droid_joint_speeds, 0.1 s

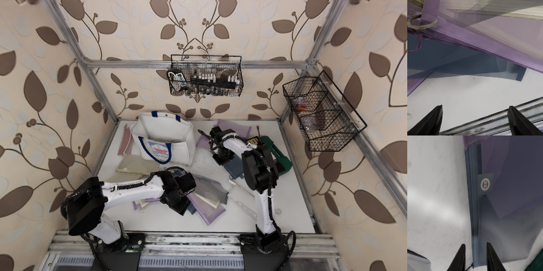R joints 24 122 93 -60 7 -11, 381 -157 43, 6 -10 -99, 57 -81 12, 23. L joints -59 92 58 -57 0 -30, 140 73 65, 0 -1 -100, -49 -87 0, 76. Camera -122 -57 896, 63 1 -78, 1 -100 -1

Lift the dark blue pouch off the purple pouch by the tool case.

[0.00, 0.00, 0.00, 0.00, 0.00, 0.00, 0.75, -0.34, 0.27, 0.48, -0.16, 0.03, -1.12, 0.20]
